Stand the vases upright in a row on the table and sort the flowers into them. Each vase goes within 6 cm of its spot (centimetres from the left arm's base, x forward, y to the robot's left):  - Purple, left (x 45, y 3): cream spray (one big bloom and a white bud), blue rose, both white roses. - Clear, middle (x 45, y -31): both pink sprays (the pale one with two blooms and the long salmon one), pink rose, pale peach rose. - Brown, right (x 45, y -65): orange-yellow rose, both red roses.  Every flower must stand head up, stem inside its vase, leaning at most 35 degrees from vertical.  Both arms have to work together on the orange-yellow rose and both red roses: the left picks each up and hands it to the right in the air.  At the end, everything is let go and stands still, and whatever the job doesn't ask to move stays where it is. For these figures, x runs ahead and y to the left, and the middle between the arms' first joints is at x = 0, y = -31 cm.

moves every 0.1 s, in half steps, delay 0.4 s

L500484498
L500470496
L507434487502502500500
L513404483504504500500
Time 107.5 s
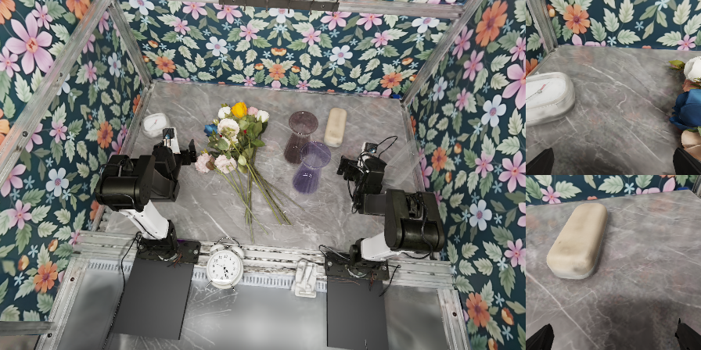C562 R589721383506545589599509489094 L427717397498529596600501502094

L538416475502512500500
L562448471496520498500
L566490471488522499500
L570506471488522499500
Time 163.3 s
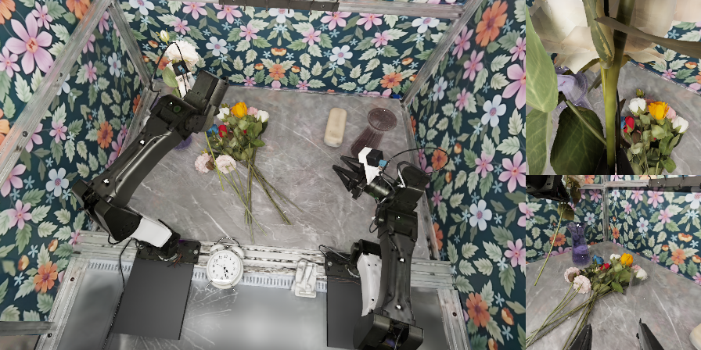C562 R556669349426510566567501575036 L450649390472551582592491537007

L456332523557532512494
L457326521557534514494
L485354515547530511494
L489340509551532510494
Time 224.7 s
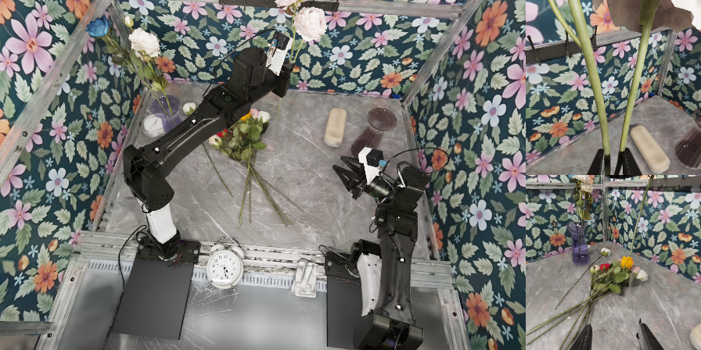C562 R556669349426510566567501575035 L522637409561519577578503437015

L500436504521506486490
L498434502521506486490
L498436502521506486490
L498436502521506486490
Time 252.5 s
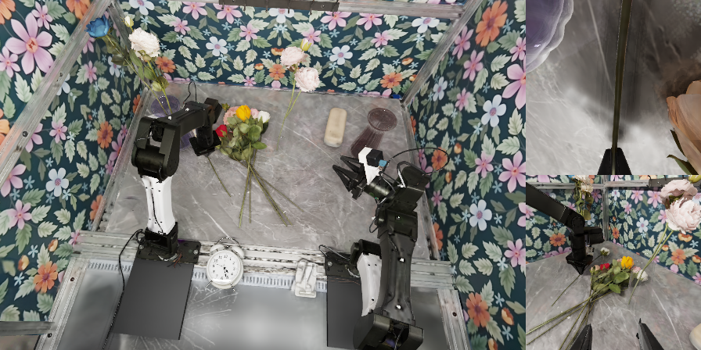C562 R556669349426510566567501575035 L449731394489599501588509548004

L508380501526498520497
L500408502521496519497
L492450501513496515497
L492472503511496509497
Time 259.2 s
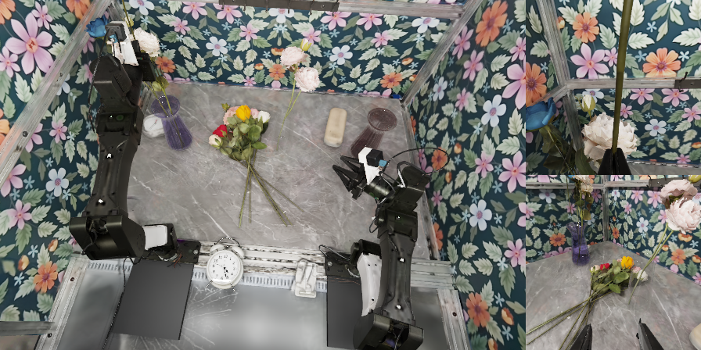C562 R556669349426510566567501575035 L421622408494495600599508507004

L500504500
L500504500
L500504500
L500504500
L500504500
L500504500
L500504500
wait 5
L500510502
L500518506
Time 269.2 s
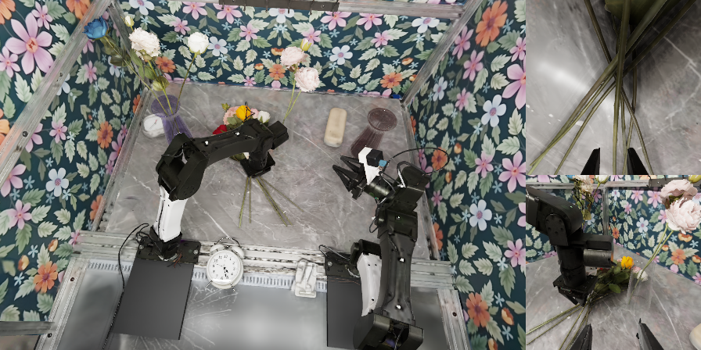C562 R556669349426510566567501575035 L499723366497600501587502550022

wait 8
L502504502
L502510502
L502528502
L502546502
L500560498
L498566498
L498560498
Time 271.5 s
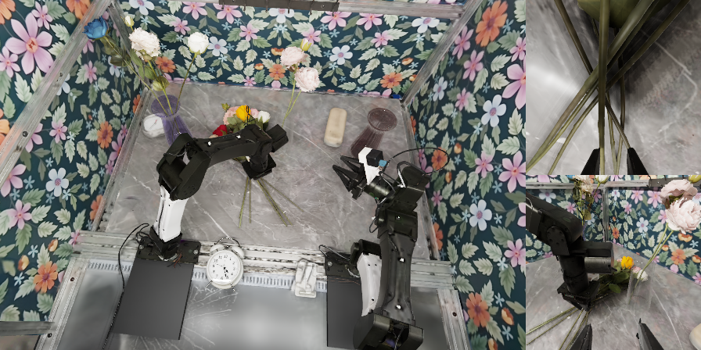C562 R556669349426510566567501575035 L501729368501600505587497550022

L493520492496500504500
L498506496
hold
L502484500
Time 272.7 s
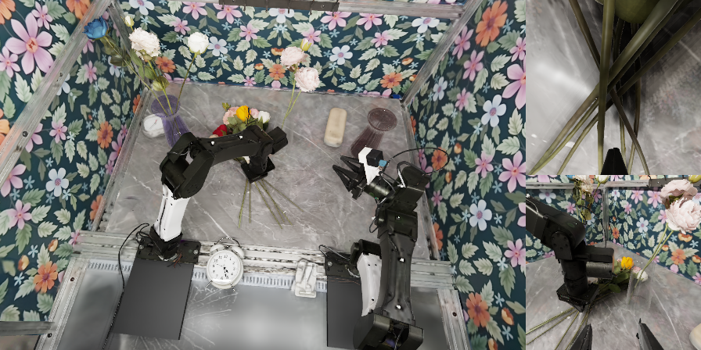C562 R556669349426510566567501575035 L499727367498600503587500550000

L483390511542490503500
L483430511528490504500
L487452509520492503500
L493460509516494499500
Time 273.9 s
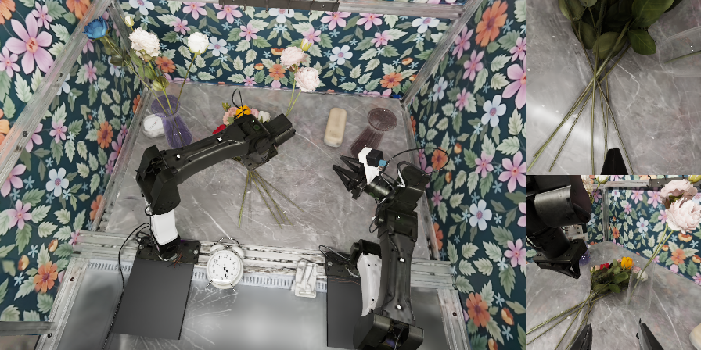C562 R556669349426510566567501575035 L499695368498593537586482548000

L500508500
L500508500
L500506500
L500506500
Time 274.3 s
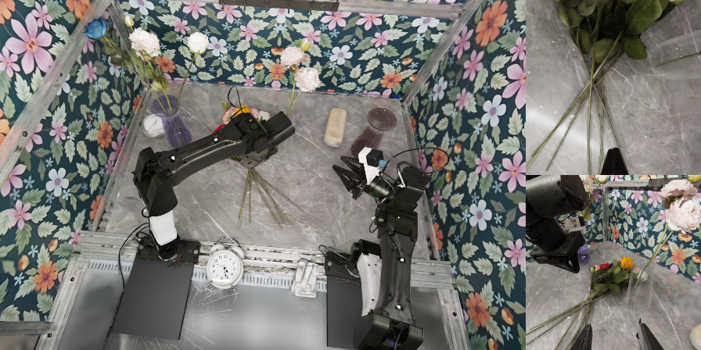C562 R556669349426510566567501575035 L499693368499592539585480549000

L500506500
L500506500
L500506500
L500506500
L500506500
L500506500
L500506500
L500506500
L500506500
L502506498
L502504498
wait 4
L498518496494502500522
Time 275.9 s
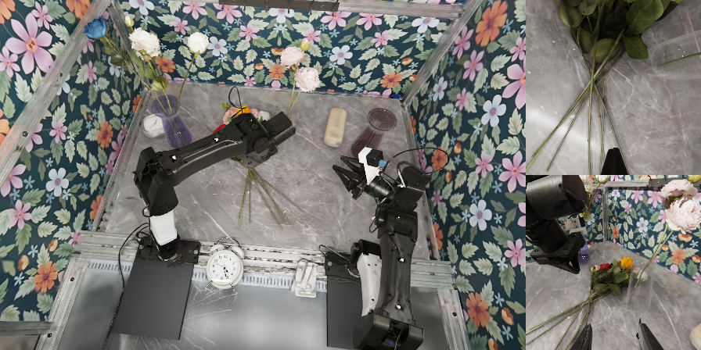C562 R556669349426510566567501575035 L499693368498592539585481549000

L498536494488504501522
L495564488478508504515
L499580486470510504500
L499590488466510502500
L503564492476508500500
L505556492480510497500
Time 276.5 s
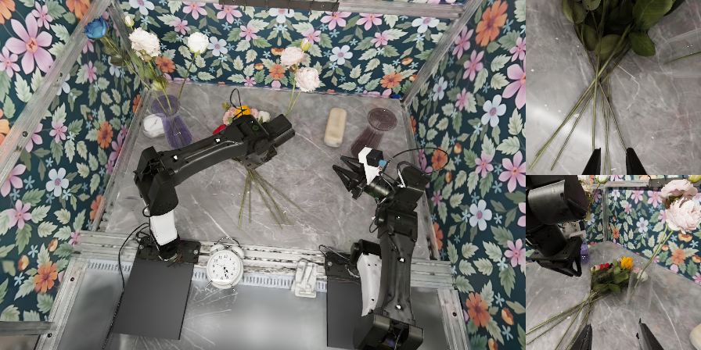C562 R556669349426510566567501575035 L498698366496594534586486548021

L505548492482510497500
L503552492482508497500
L502552494482506499500
L502542494486506499500
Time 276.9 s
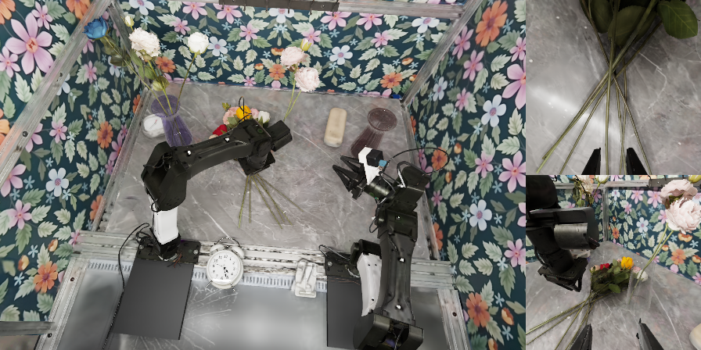C562 R556669349426510566567501575035 L497710365494598521588495547021

L504532496488506497500
L502524496492504497500
L502522498494502498500
L500522498494502498500
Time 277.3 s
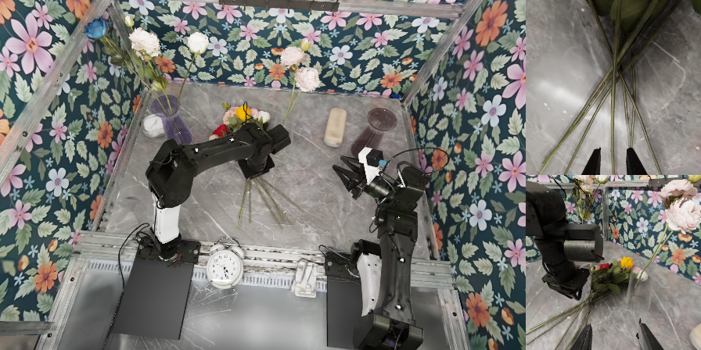C562 R556669349426510566567501575035 L497718364494599513589500545021

L500524498494502498500
L498524498494502498500
L500518498
L500512500
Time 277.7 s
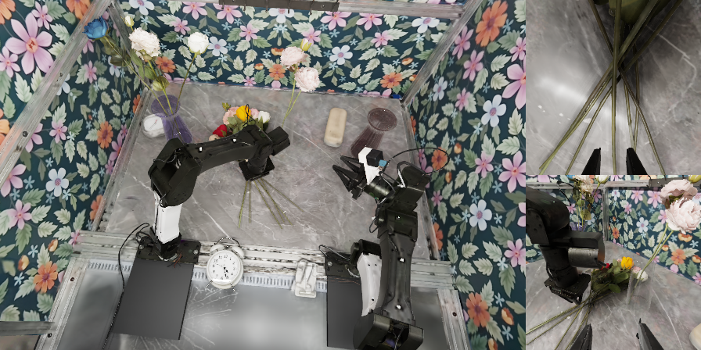C562 R556669349426510566567501575035 L497721363494599511590500544021

L500506500
L498504498
L498506498
L498506498
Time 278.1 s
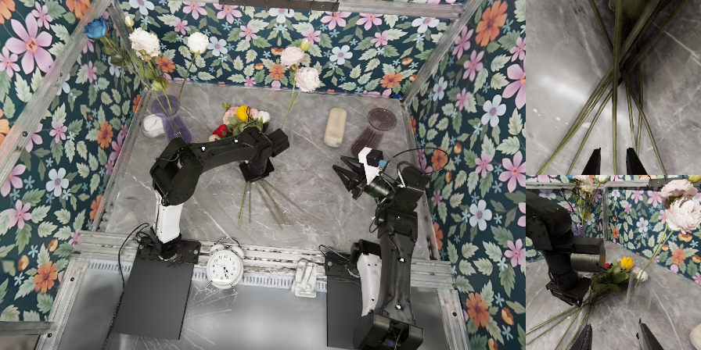C562 R556669349426510566567501575035 L497723363495599509590501544021

L498504498
hold
hold
hold
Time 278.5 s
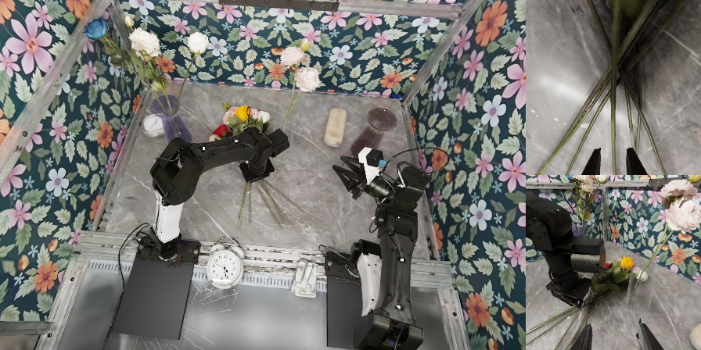C562 R556669349426510566567501575035 L497724363495599509590501544021

hold
hold
L500502500
L502504500
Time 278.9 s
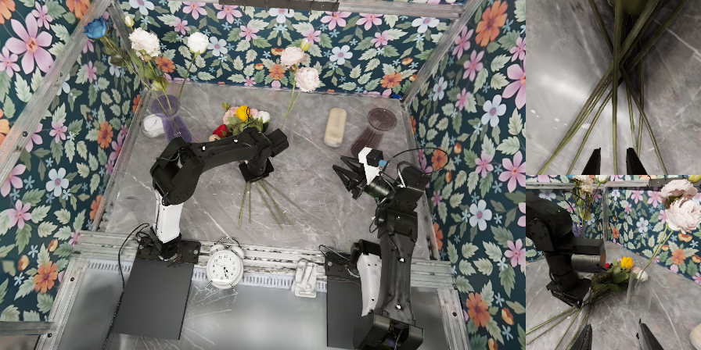C562 R556669349426510566567501575035 L497724363495600508590501544021

L506510498
L508516497500498500500
L510528495
L510534495
L510532495
L510526499
L512520501
L510518499
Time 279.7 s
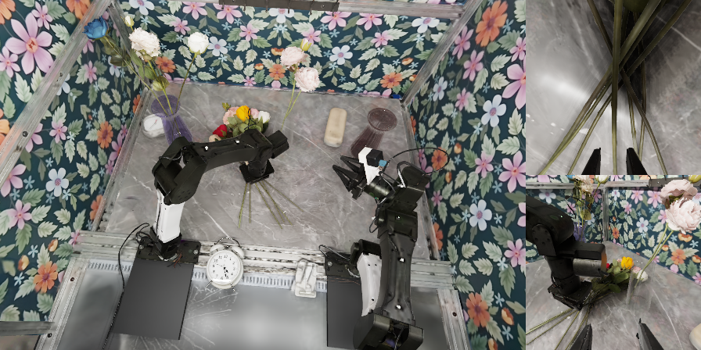C562 R556669349426510566567501575035 L497728363494600507590502544021

L508518497
L508516497
L510516499
L510514499
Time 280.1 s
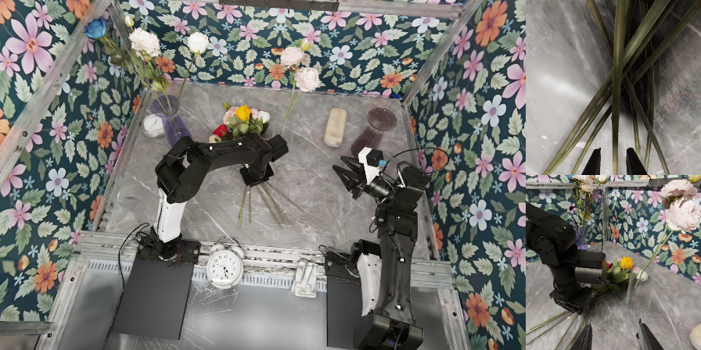C562 R556669349426510566567501575035 L497733363494600507590502544021

L508510497
L506504496
L506500496
L506500496
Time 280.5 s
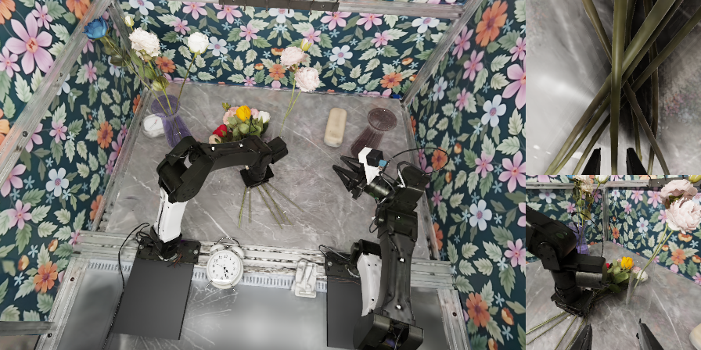C562 R556669349426510566567501575035 L497735363495600507590502544021

L506500496
L506500496
L506498496
L504498496
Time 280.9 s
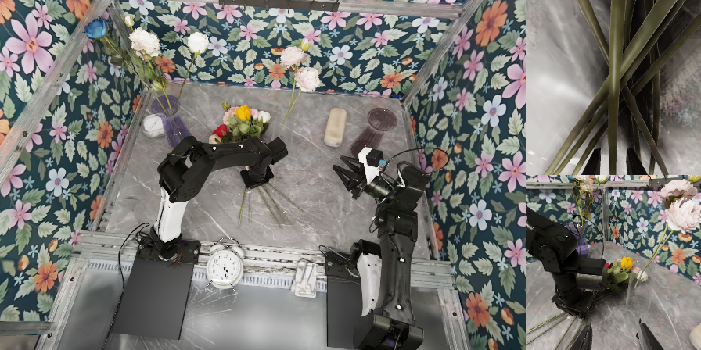C562 R556669349426510566567501575035 L498736363495600507590501544021

L504498498
hold
hold
hold
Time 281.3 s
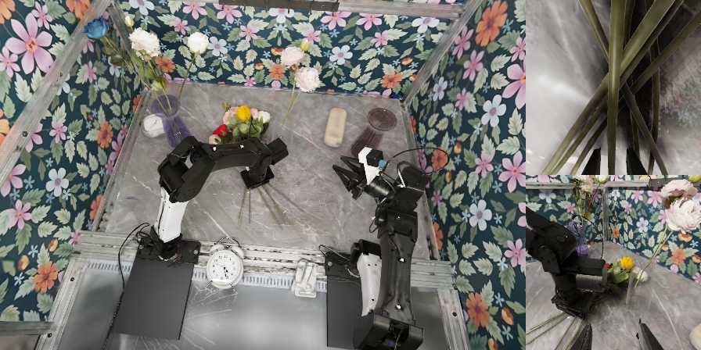C562 R556669349426510566567501575035 L498736363495600508590501545021

L500498500500498500479
L500498500500498500479
L500498500500500500493
hold
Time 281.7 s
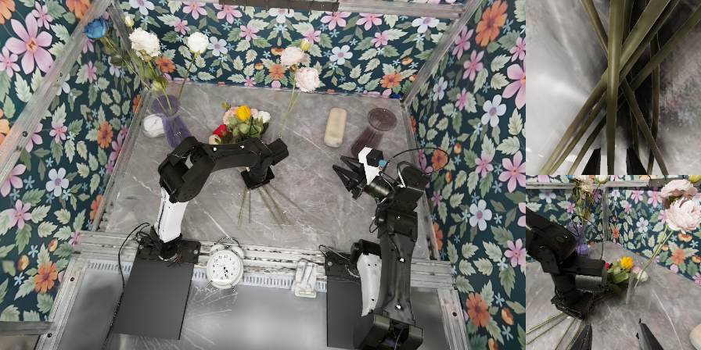C562 R556669349426510566567501575035 L498736363495600508589501545021

hold
hold
L500490502
L500480502
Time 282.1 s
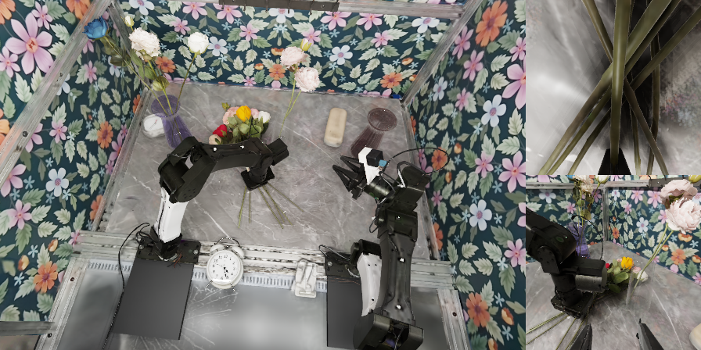C562 R556669349426510566567501575035 L498736362495600508589501545003

L500454502502500500498
L502428504504500500498
L504398506516498497498
L502372506526498496498
L499352508540496495498
L495344514550494496498
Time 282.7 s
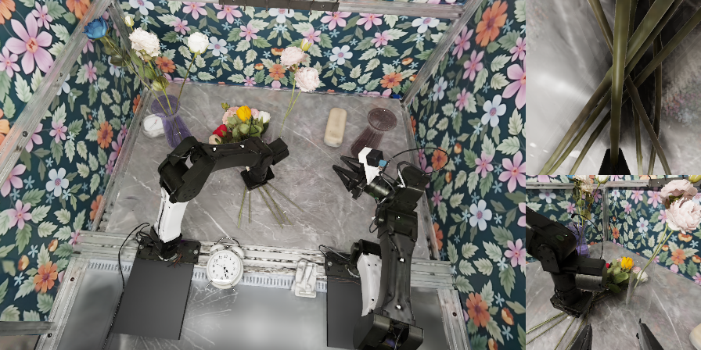C562 R556669349426510566567501575035 L498734362493600506589503545003

L489352517554492498498
L485360519554492500498
L483388521546492501498
L484410523538492501498
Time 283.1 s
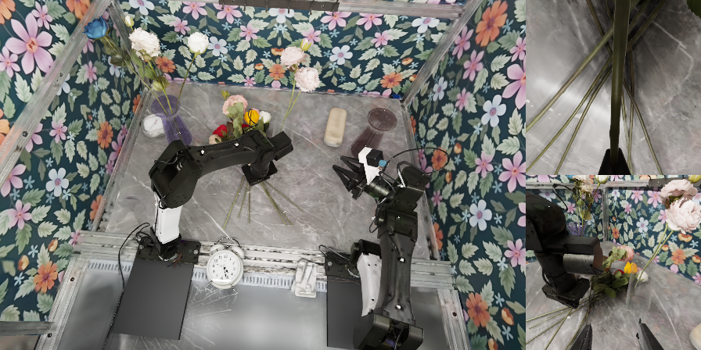C562 R556669349426510566567501575035 L501714361498598522589492544003

L484438523526492500498
L487454521520494501498
L491462519516496499498
L493464517516498497498
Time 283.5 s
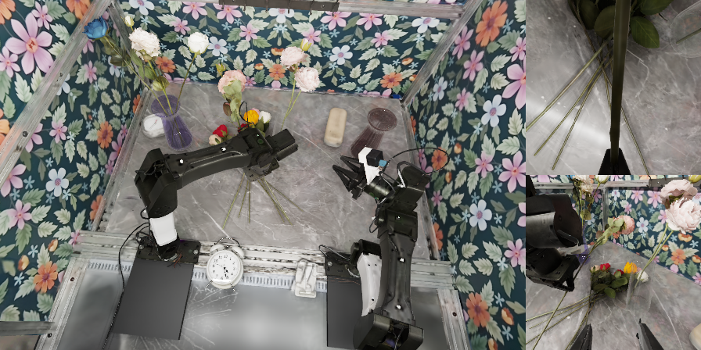C562 R556669349426510566567501575035 L500701361497593537589485544003

L497466516514498495498
L497466516514498495498
L499470514512498495498
L501476510510500495498
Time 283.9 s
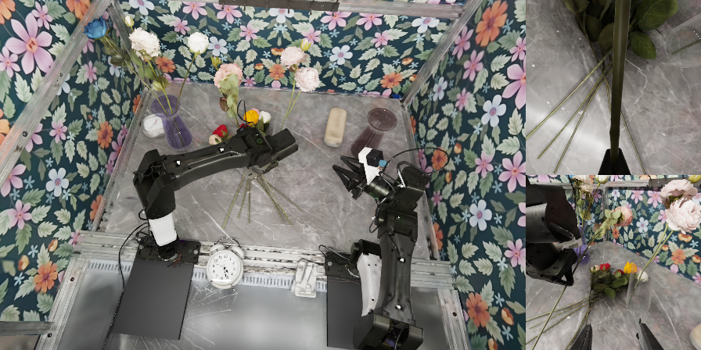C562 R556669349426510566567501575035 L499700362495592539588486545003

L500488506
L500498504
hold
L502506500
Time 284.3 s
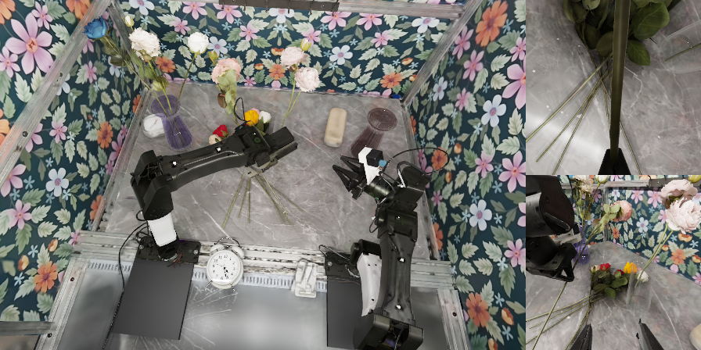C562 R556669349426510566567501575035 L499696364496590544588482545003

L500506500
L500506500
L500506498
L498506498
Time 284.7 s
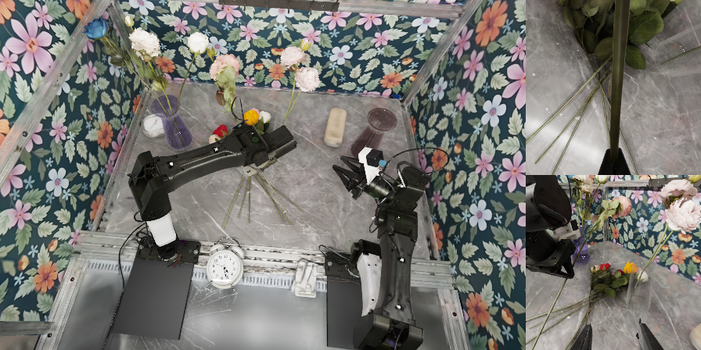C562 R556669349426510566567501575035 L499695364496589545588481544003

L498506498
L498506498
L498506498
L498504498
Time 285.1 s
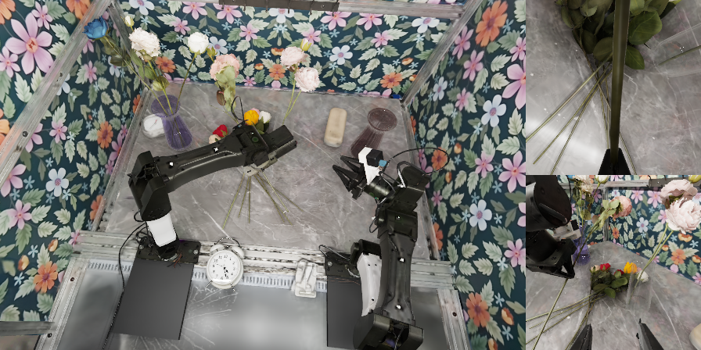C562 R556669349426510566567501575035 L499695364497589545588481544003

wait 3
L502492504502502502498
L505484508508506501498
L507460520518514503498
L510436531530522502498
L515412541540528501498
L519396547548532501498
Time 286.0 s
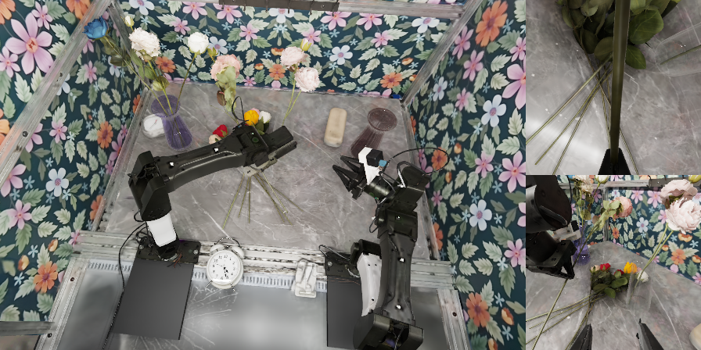C562 R556669349426510566567501575035 L499695364496589545588482543003

L522390549550534500498
L524390550552534502498
L526392550552534502498
L524394552552534502498
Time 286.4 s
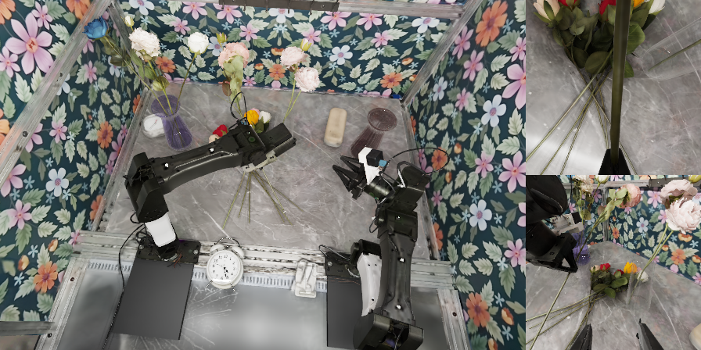C562 R556669349426510566567501575035 L499688368501583556593479530003

L524396552552534502498
L526392552552534500498
L524388556554532500498
L524382556554534498498
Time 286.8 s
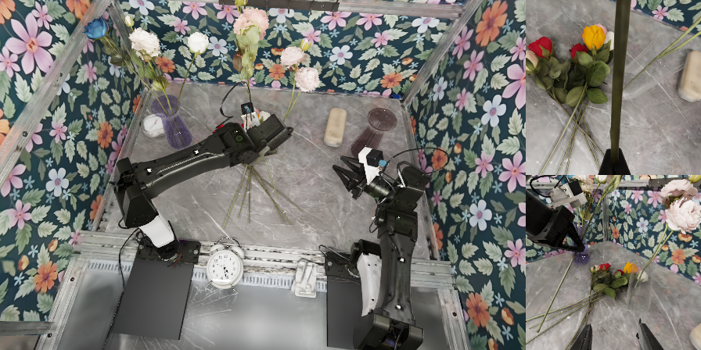C562 R556669349426510566567501575035 L502675374512569571597476507003

L528380552556536496498
L532376550554538494498
L535374546554540492498
L537368543554542492498
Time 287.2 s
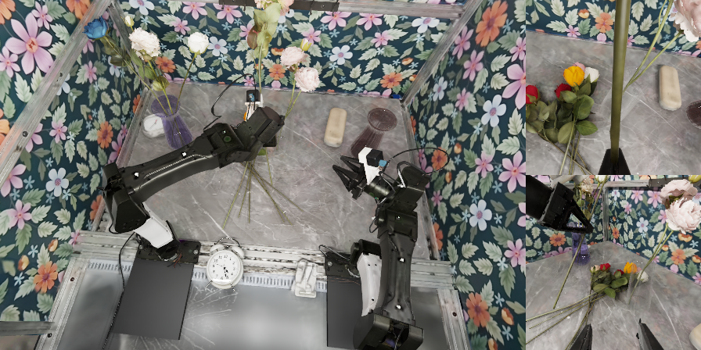C562 R556669349426510566567501575035 L504663380523553581597481485003

L537368539556544492498
L538362533557546490498
L540358531557546490498
L540354529559548488498
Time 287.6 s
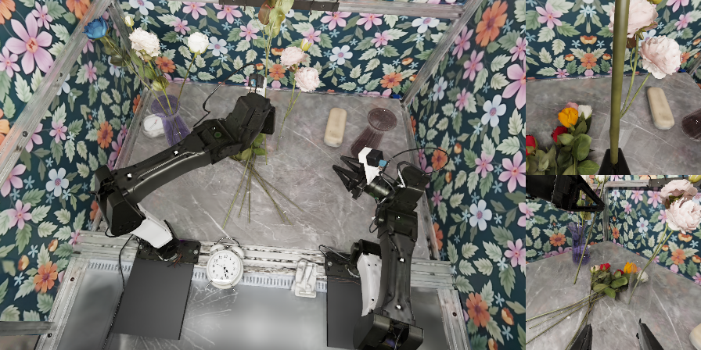C562 R556669349426510566567501575035 L506652388535537586594489467003

L549368537553544488498
L559386544549540488498
L556414528537530489498
L554442524527524488498
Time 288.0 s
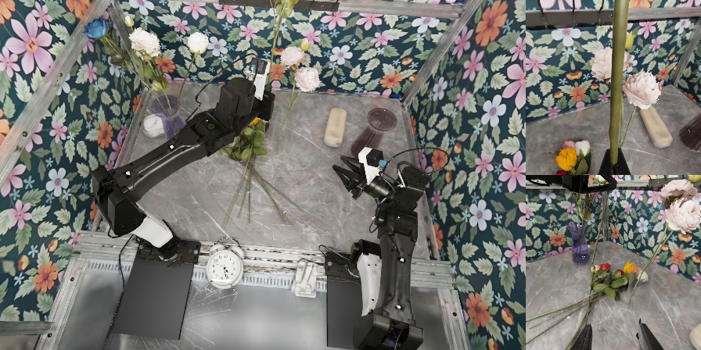C562 R556669349426510566567501575035 L508641395549522584587499450003

L546450521523518486498
L540446525521512484498
L534448526521510484498
L528446522519508483498
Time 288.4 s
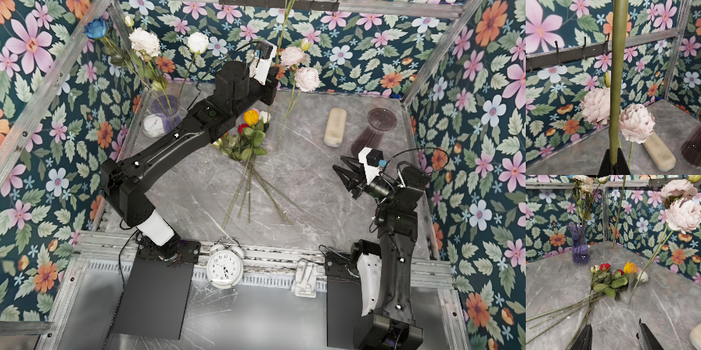C562 R556669349426510566567501575035 L514636402559513580580506440003

L523442516519508483498
L521440515519508483498
L519440515517508483498
L519444515517508483498
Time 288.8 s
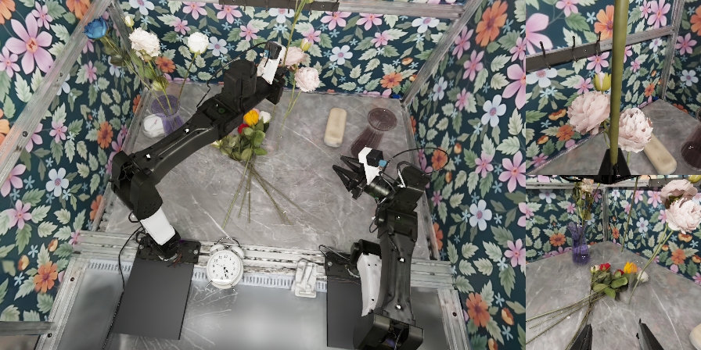C562 R556669349426510566567501575035 L518638405561512578578508438003

L519448515517508485498
L519450513517508485498
L517446509517508485498
L512442505517508485498
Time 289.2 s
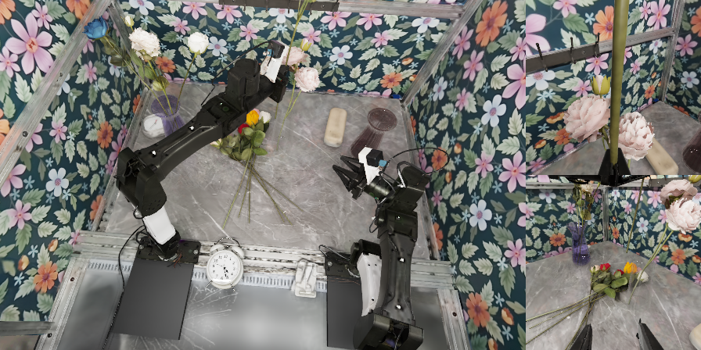C562 R556669349426510566567501575035 L520638408561511578578507438003

L510438503517508483498
L510436503517506483498
L510438503517506483498
L508446501515506485498
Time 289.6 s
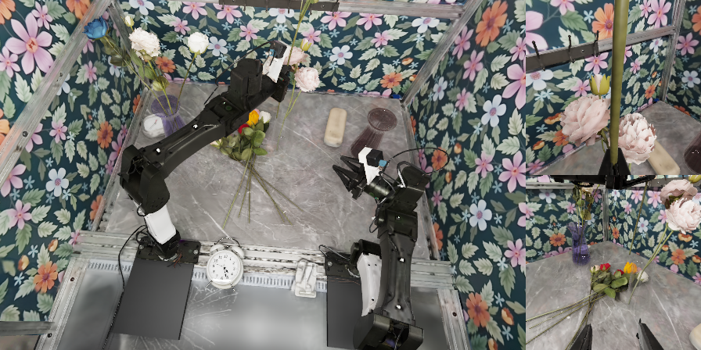C562 R556669349426510566567501575035 L521640409561512578578508438003

L506462500509504489498
L504480500506502494498
L502492500
hold
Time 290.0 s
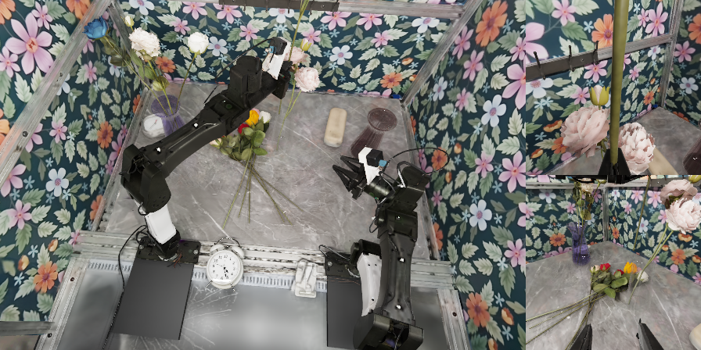C562 R556669349426510566567501575035 L522634409563505577577507437003

L502506502
L500508502
L500508502
L500506500
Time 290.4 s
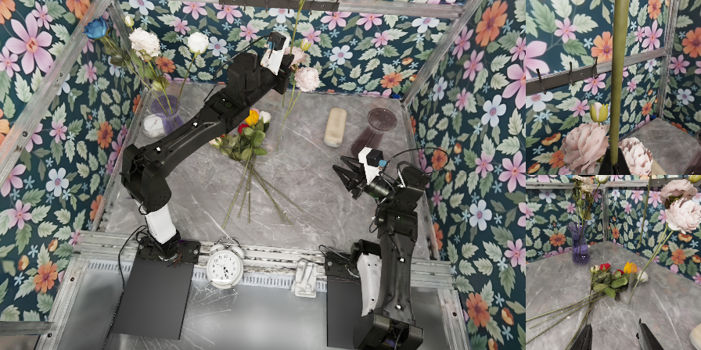C562 R556669349426510566567501575035 L522631409564500577577507436003

L500504500
L500504500
L500504500
hold
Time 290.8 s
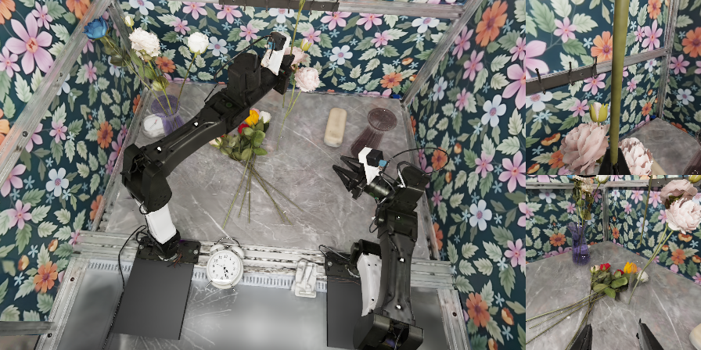C562 R556669349426510566567501575035 L522632409564501577577507436003

L500504500
hold
hold
L500504500
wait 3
L502514500
L504524504
L506554506500502500498
L507580510
L507572508
L503562510504500494498
L499554510505500490498
L497562510503500490498
L497572514497500490498
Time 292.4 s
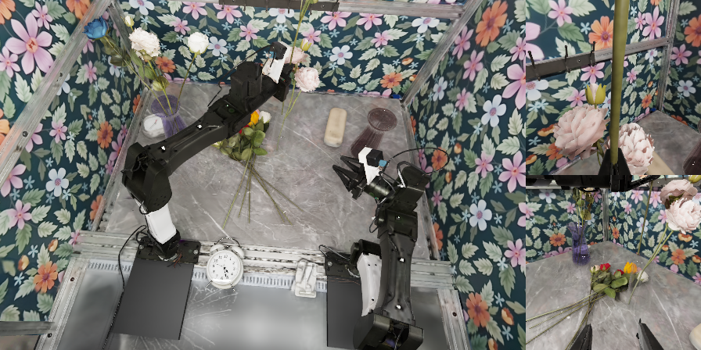C562 R556669349426510566567501575035 L523644410564506577576507436003

L497576518493500490498
L497574518493502490498
L497552514495502490498
L497554510495502492498
